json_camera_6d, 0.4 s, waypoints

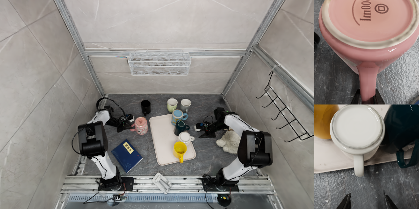R 295 202 870, -58 51 63, -3 -79 61, 42. L -190 160 907, 71 35 62, 17 76 -62, 16. Camera 891, 0 -64 -77
{"right": {"position": [0.295, 0.202, 0.870], "rotation": [-0.812, -0.333, -0.479, -0.032, -0.794, 0.607], "gripper": 0.042}, "left": {"position": [-0.190, 0.160, 0.907], "rotation": [0.689, -0.542, -0.481, 0.167, 0.764, -0.623], "gripper": 0.016}}

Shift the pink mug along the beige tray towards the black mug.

{"right": {"position": [0.289, 0.213, 0.863], "rotation": [-0.787, -0.379, -0.486, -0.033, -0.762, 0.647], "gripper": 0.042}, "left": {"position": [-0.191, 0.159, 0.907], "rotation": [0.692, -0.546, -0.473, 0.173, 0.761, -0.625], "gripper": 0.000}}
